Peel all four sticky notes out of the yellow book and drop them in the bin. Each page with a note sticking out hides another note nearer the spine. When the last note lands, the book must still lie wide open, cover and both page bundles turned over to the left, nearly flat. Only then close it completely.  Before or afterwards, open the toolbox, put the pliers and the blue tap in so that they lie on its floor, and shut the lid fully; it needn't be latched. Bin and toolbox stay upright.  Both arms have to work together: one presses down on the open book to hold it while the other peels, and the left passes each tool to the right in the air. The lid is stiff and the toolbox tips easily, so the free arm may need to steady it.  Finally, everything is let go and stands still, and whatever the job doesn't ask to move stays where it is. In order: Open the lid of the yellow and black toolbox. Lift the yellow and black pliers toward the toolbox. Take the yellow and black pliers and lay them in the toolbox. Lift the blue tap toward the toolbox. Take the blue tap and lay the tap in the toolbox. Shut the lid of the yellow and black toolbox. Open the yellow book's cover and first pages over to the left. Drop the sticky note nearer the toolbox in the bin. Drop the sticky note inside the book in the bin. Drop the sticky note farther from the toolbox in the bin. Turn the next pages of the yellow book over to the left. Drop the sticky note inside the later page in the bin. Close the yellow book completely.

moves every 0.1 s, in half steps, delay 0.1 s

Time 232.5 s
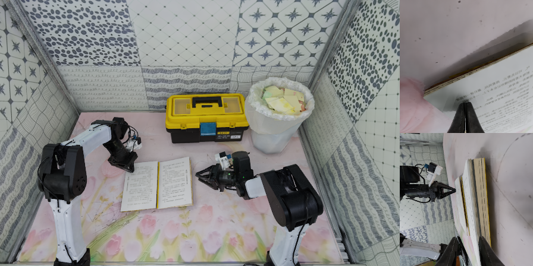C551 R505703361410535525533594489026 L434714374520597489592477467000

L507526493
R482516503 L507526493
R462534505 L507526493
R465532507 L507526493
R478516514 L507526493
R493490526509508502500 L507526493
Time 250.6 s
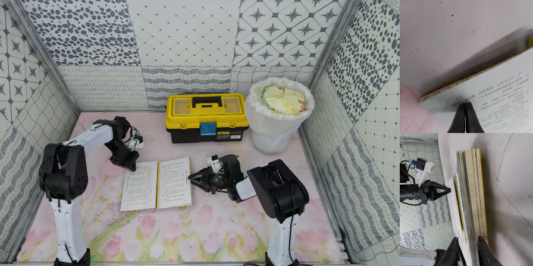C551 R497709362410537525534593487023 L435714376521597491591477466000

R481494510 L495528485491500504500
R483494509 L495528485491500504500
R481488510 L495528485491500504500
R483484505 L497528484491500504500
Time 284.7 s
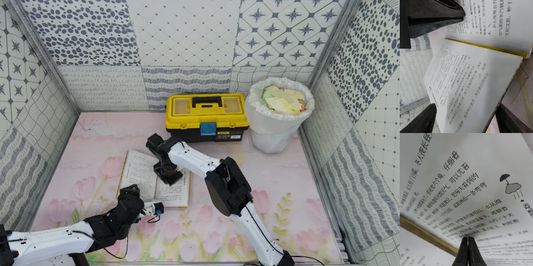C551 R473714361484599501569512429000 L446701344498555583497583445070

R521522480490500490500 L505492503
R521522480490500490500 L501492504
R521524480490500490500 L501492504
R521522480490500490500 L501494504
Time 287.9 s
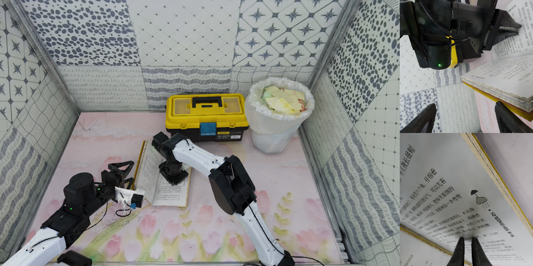C551 R481712359487599494570505429005 L449671351549531581484595473070

R577430528511500506511 L517550472489520506500
R571428532516498507511 L516556475489518508500
R583424531518498509507 L518558476489518508500
R566428537520500508500 L512568477485516509500
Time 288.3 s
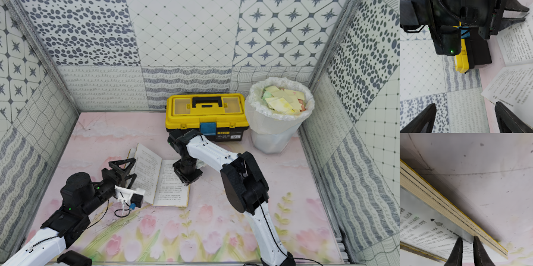C551 R494711358489599489570500429012 L452665351556522580486597483070

R563422541522500510517 L514578479482512512500
R559416544525498514517 L517586481478510512500
R569410542527498515509 L519590482476506513500
R553410543527500515500 L513592481474504513500
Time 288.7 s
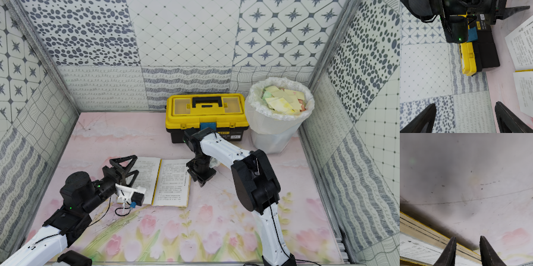C551 R507710358491599486570496428029 L454662352559517579488599488070

R524418542527500515500 L517594483472500513500
R497428539527498513500 L522598486470496516500
R488436533525496514500 L534600486470498516500
R488436533525498512500 L534594486472496515500
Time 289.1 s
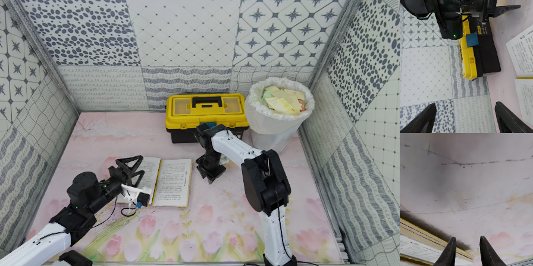C551 R514707360490599487569498428029 L460663352560517578488599488070

R488436533525500512500 L532584486476496515500
R488436533525500512500 L532576488480498514500
R488438533525500512500 L533574490482498514500
R489446530522500510500 L533572492482498514500
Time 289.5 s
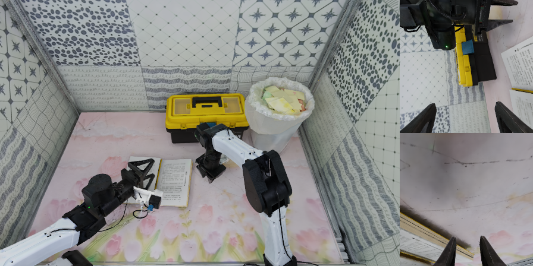C551 R514705360489599490570500428029 L468667351561519577488598485070

R491464526516500507500 L535572489484498513500
R495484517509500504500 L535574489486498513500
R500500508 L535578489486498513500
R502506502 L533582490486498513500
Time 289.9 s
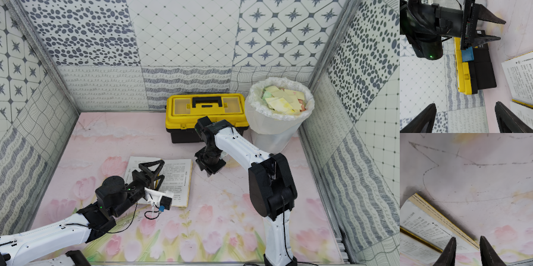C551 R512699363485599498570509429029 L476669351561518577490598485070

R502506500 L533584490486500515500
R502506498 L532586488488500514500
R502506498 L530590486488500514500
R502506498 L526594485488502514500
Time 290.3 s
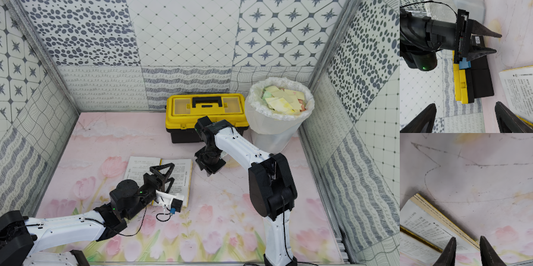C551 R512699364484599498570510429029 L484674351562517576491598484070

R502506498 L515610483482502524500
R502506498 L508626478477504531500
R502506498 L501628473476504533500
R501506496 L477598466476506533500
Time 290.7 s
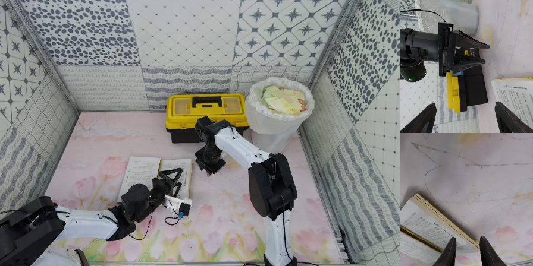C551 R512699364484599498570510429029 L489682351563520575490598482070

R501506496 L454564460478506533500
R502504498 L437536457479504530500
R502504498 L432538454477504531500
R502504498 L439574456474506537500
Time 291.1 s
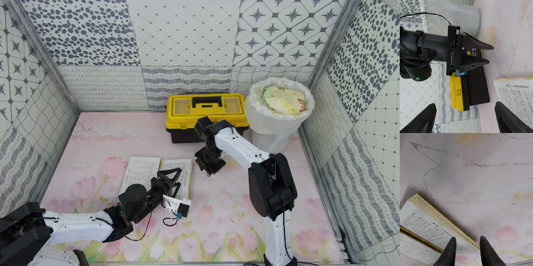C551 R512699364485599498570509429029 L487675349564518575492598484070

L448600461471506542500
L455610464471506542500
L459602465474506537500
L462594469476506535500
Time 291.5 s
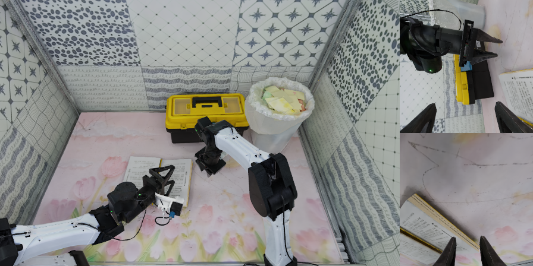C551 R512699363485599498570509429029 L483670347563518575492598483070

L466594470478506535500
L468594471478506535500
L470592471480504532500
L471588473480504532500
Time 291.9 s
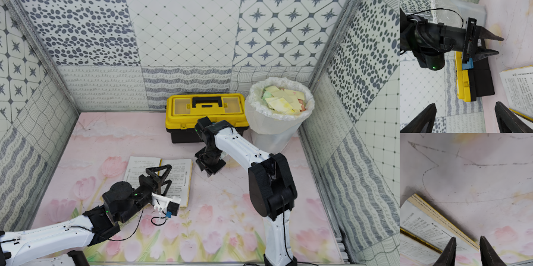C551 R512699363485599498570509429029 L481668346563518575492598483070

L471588475480504532500
L473594477480504532500
L476598478480504532500
L480598477480506532500
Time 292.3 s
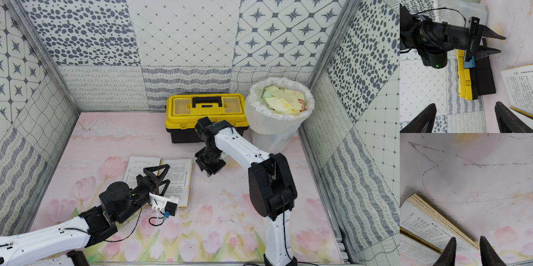C551 R512699363485599498570509429029 L480666346563517576492598484070

L480600477480506532500
L480600477480506532500
L480598477480504532500
L482592479479504530500
L486572482482504524500
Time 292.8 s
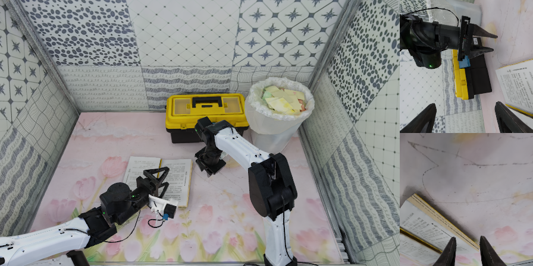C551 R512699363485599498570509429029 L479671345563523574487597481070

L490550488487502517500
L492534491490502512500
L495522495493500507500
L498512498
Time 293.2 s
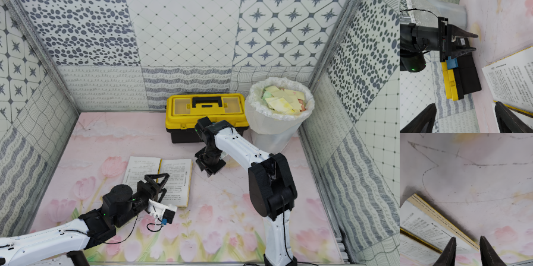C551 R512699363485599498570509429029 L478678343562532572479595476070

hold
hold
hold
hold
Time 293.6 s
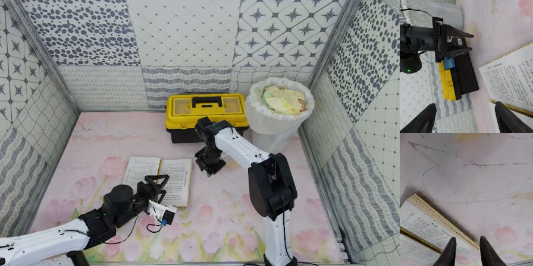C551 R512699363485599498570509429029 L477679343561534572478594475070

L484508501498486500500
L468518502494472503500
L453528501491460504507
L445530502489452504507
L440530503488448502508
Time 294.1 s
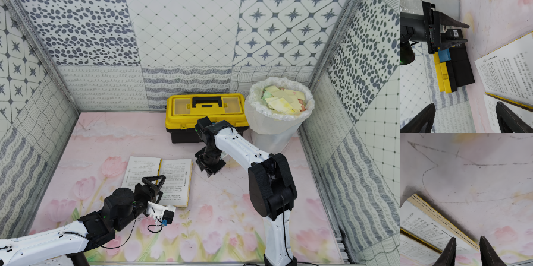C551 R512699363485599498570509429029 L473682343552537577479593470074

L433530502490444502500
L435530500492444500505
L438530497495446497500
L440532497497444494500
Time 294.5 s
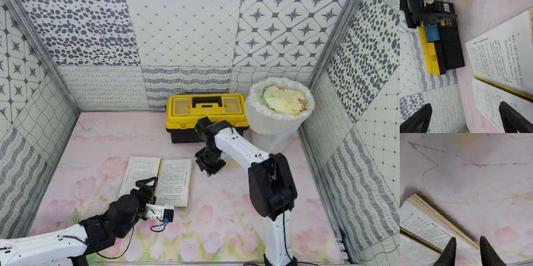C551 R512699363485599498570509429029 L466686342533541585485591462081

L442536497499444494500
L444542496501444494500
L446544494504444491500
L456548494506450491500
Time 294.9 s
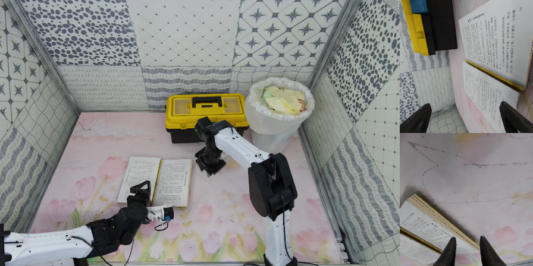C551 R512699363485599498570509429029 L459693341513543589495590457082

L465546496508456490500
L480538502509470492500
L491530506509480494500
L500518508507490495500
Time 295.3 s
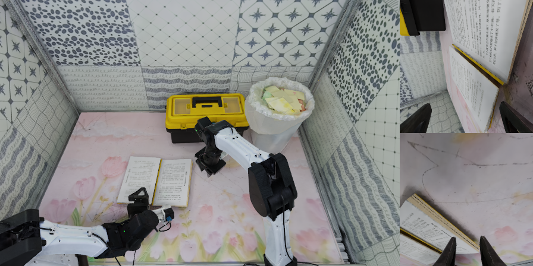C551 R512699363485599497570509429029 L455703340497544590501590456082

L504512509507494497500
L505504513507496497500
L505504515
L502500520504498499500
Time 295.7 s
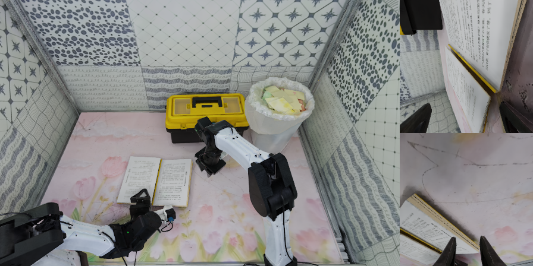C551 R512699363485599497570509429029 L456706341496543590502590457082

L500500524502500502500
L499502527502500502500
L501504526501498504500
R488500492503484504496 L510502519
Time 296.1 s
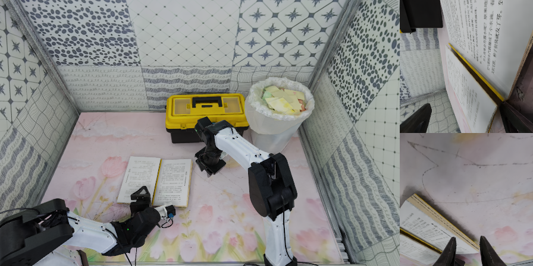C551 R512699363485599497570509429029 L454707344494542590502591458082

R476502482506470509495 L520502510500498502500
R465500474508456513492 L532502508
R456492472514448518494 L543500510
R447480475519444523492 L547502512
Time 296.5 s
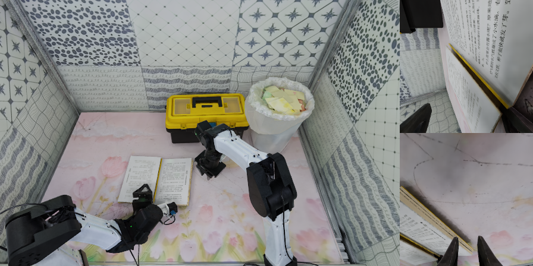C551 R512703361485599495578509438022 L456707347493542590502591458082

R443472480521442525494 L549502511
R441464489521442527492 L547502512
R438464493522442529495 L547502510
R437470500521442527495 L547500510
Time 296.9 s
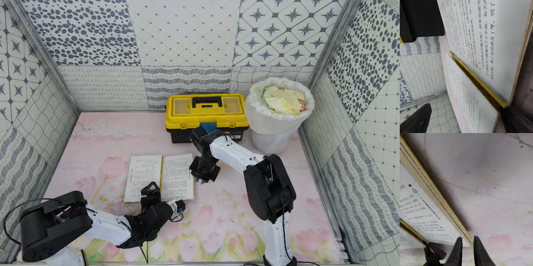C551 R506705357479598494591517461012 L463707349492542590502591458082

R434476504519442527500 L545500510500498500500
R426482516519440525500 L529496493502496500500
R418490532517440525500 L514490475506496497500
R414498540517442525500 L498486466510498498500
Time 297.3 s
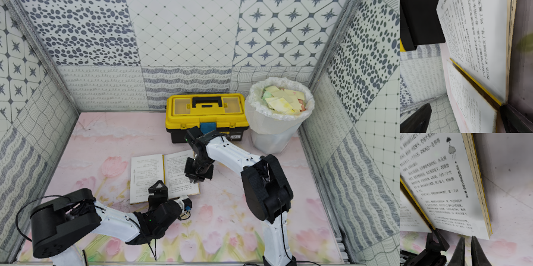C551 R498704358471596493595528488007 L469707349493542590502591458082

R421500537514448522500 L488482468514500497500
R434494527512456520500 L481480475514498497500
R440492515509466517493 L484482481512498498500
R448492504505476513493 L489484486510500498500
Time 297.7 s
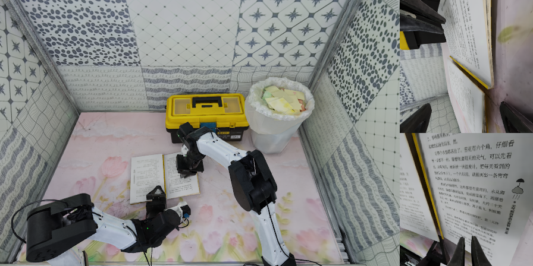C551 R489707365466594492593535511003 L468707344495540592501592460082

R453494499502484510500 L490486488510500498500
R458494496501490508500 L492486489508500500500
R463494497501492508500 L496486491508500500500
R465490498501494508500 L496486491506500501500
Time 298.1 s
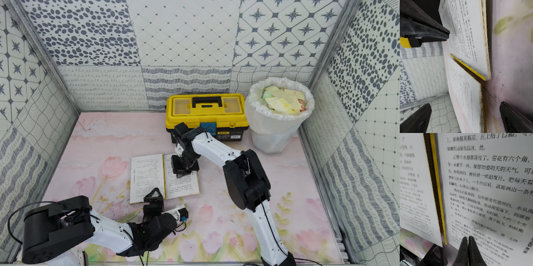C551 R485709365465593490591537518000 L466707342496539592501592461082

R464490503501494508500 L494488491506498501500
R464492503501494508500 L492488491506498501500
R467490500501494508500 L493490493507498503500
R473488497501494508500 L493490495506498501500
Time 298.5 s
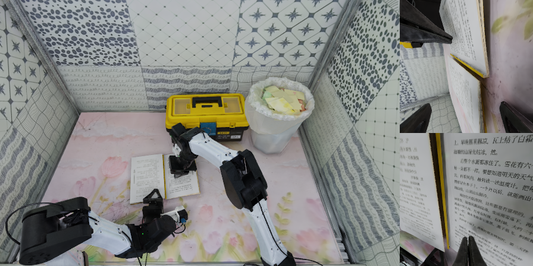C551 R482710366464593490591537520000 L466707341497538592500592462082

R477484498501496508500 L497488496506498501500
R478484500501496508500 L497488496506498501500
R478482500501496508500 L498488498506498501500
R480482500501496508500 L498488498506498501500
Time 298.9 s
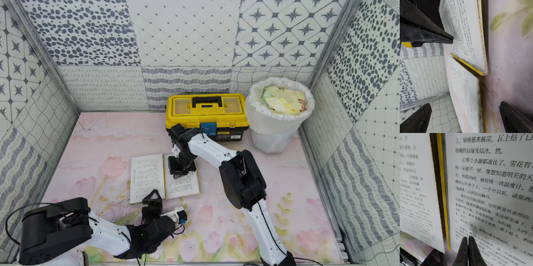C551 R481711366464593490591537520000 L465707341497538593500593462082

R483486497501498506500 L498490500
R489492496 L500492500
R493496497 L500496500
R498496500
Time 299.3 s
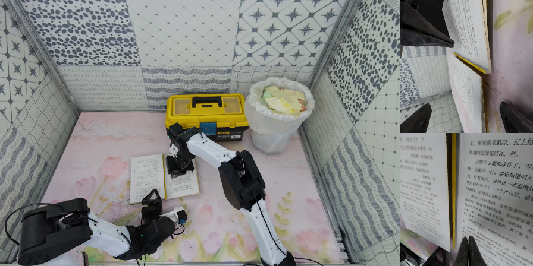C551 R479709365462592490589539522000 L465705341496535593500594465082

R500496502
R501496504
R501496504
R501496504
hold
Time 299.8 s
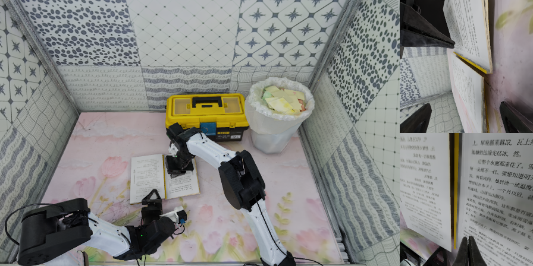C551 R479709365462592490589540522000 L465705341496535594500594465082

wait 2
R503508506 L501502504500502498500
R504518509 L502502510500504498500
R505528513 L501504514498506498500
R503538514 L501508518497508496500
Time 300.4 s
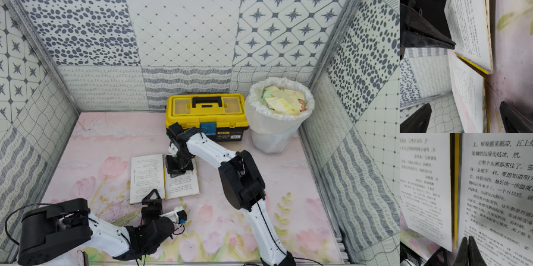C551 R479709365462592490589540521000 L465705341497534594500594466082

R508544511498498498500 L497510519498506498500
R511544506497498496500 L497512519498506498500
R514540499497498494500 L501514518498508500500
R514538497497498493500 L501516518496508501500
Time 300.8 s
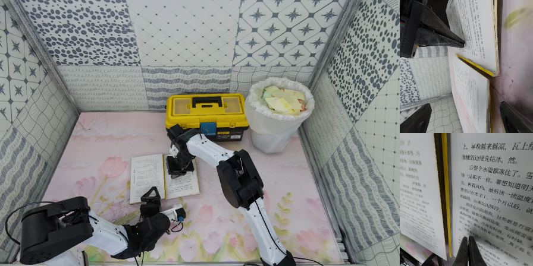C551 R479713366462592489590539521000 L464705343499534594501594466082

R513534495497498493500 L501516518496510503500
R513532495499498492500 L504512520496510503500
R511526496499498494500 L504514520496512503500
R511526496499498494500 L504514520496512503500
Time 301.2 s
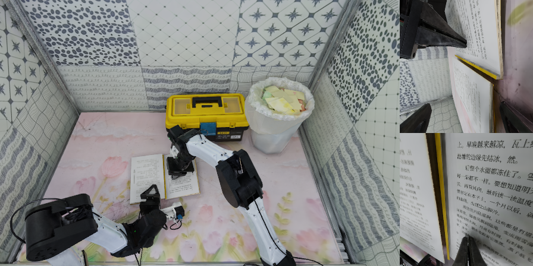C551 R479714366463592489590539520000 L464706346501534594499594466082

R513526495499498494500 L502514522495514507500
R513526495499498494500 L498512523494514513500
R513526495499498494500 L501504516497520525500
R513524493497498494500 L502496510496522535500
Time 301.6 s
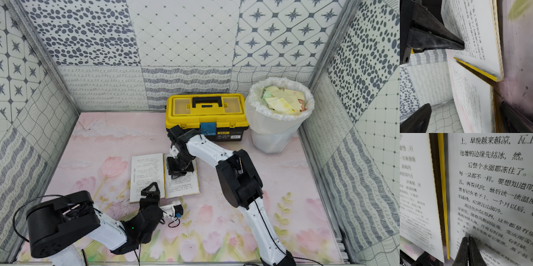C551 R479714367462592489589539521000 L463707349504536593494593464082

R513524492497500493500 L503490504498526541500
R513524492497500493500 L501484504500526543500
R513524492497500493500 L500482502501526540500
R515524491497500493500 L500482502501526540500
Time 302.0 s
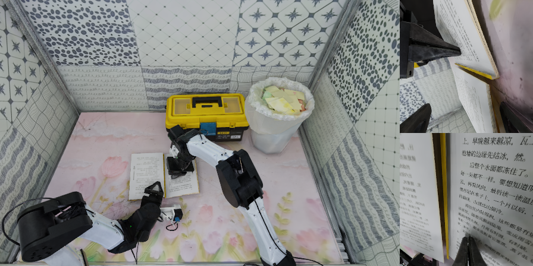C551 R479714367461592489589540521000 L465705349510538592473590465082

R515524491496500491500 L498482500501526536500
R515524491496500491500 L498480500500526533500
R515524491496500491500 L496486503500518522500
R517524491496500491500 L497488505501510514500
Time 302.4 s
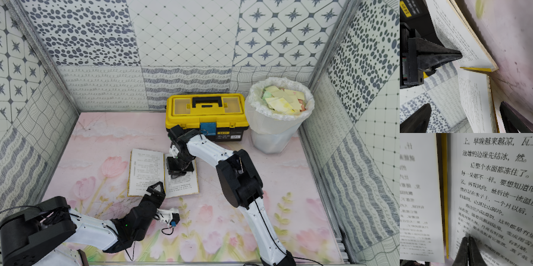C551 R479714367461591489589541522000 L465702348516540590455584470082

R517524491496500491500 L495488507501506508500
R517524491496500491500 L496484509503504504500
R517524491496500491500 L496476511
R517524491496500491500 L496478511
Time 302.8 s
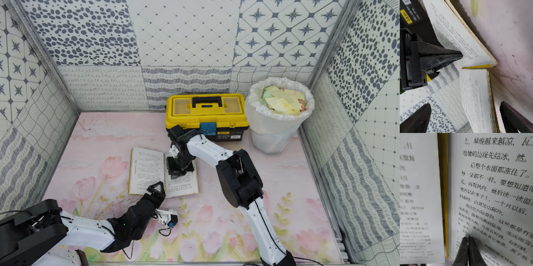C551 R479714367461591489589541522000 L465701348518541589450582472082

R517524491496500491500 L496482511
R517524491496500491500 L498488511
R517524491496500491500 L498490511
R517524491496500491500 L500490510
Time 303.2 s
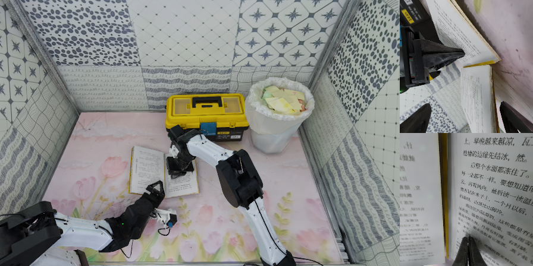C551 R479714367461591489589541522000 L465700348518541589449582473082

R517524491496500491500 L500490510
R517524491496500491500 L501488508
R517524491496500491500 L503488507503500495500
R517524491496500491500 L505488507505500495500
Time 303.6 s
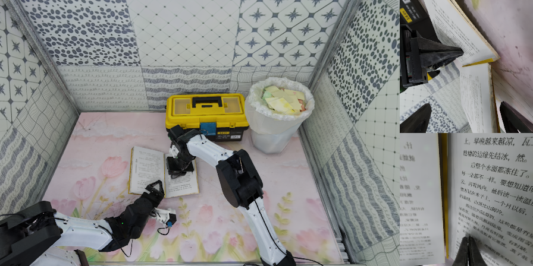C551 R479714367461591489589541522000 L464700348517541589449581472082

R517524491496500491500 L505490505
R517524491496500491500 L507490505
R517524491496500491500 L505494503
R517524491496500491500 L504496501
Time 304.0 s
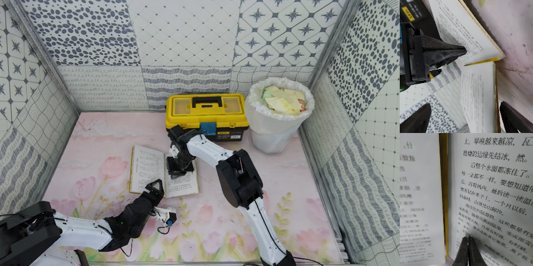C551 R479714367461591489589541522000 L464699349518540590450582473082

R517524491496500491500 L504498501
R517524491496500491500
R517524491496500491500
R517524491496500491500
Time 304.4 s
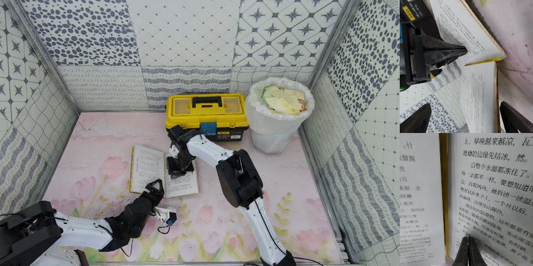C551 R479714367461591489589541522000 L464699349518539590450583474082

R517524491496500491500
R517524491496500491500
R517524491496500491500
R517524491496500491500
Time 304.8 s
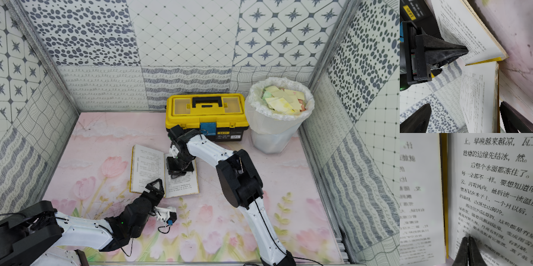C551 R479714367461591489589541522000 L465699349518539590450583474082

R517524491496500491500
R516524487496500491500 L504498501500508502500
R517524483496500491500 L511496502503514504500
R517524483496500491500 L513496504503520506500
R518524486496500489500 L509496504503520506500
R518524486494500489500 L503500507501518506500
R518524488494500489500 L500504508501516506500
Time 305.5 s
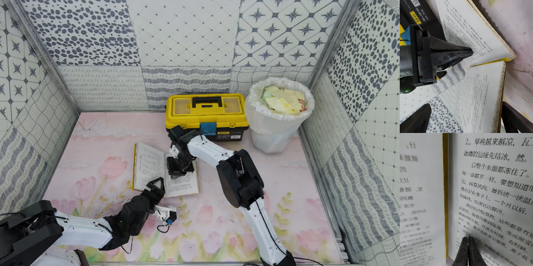C551 R479714367460591490588541522000 L466697351523537590448583479083

R518524488494500489500 L496508503499512506500
R518524486494500489500 L494510501499508506500
R518524486494500489500 L490514502497506507500
R518524486494500489500 L485516505495504507500
